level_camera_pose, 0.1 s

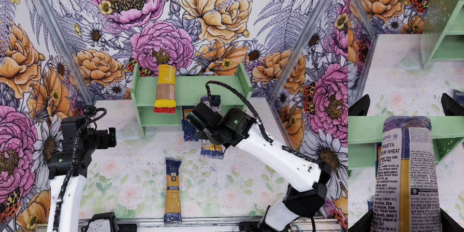R 137 581 432, 9 73 68, 99 -3 -10, 75. L -274 589 422, -2 57 82, 100 1 2, 94. Camera 894, 0 77 64, 100 0 0
R534645358509573568599497490075 L431647355498557582600501502094

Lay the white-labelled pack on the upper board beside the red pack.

R539643373503573568600500495034
